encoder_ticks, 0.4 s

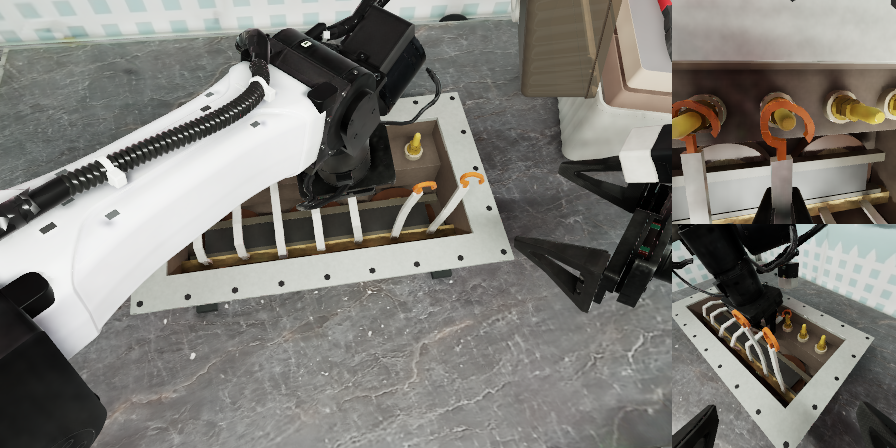R joints -4 50 30 -10 -48 -22, 268 -196 208, 62 70 -35, 74 -67 -1, 93. L joints -43 126 110 -56 -3 -44, 375 -22 96, 25 -14 -96, 4 -99 15, 10. Camera 102 23 565, 42 -5 -91, -9 -100 1
2005,2613,2391,1929,1505,1795,93,1556,3486,3297,1416,2012,1547,10

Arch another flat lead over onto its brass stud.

2005,2613,2391,1929,1505,1795,93,1562,3527,3360,1368,2065,1541,0
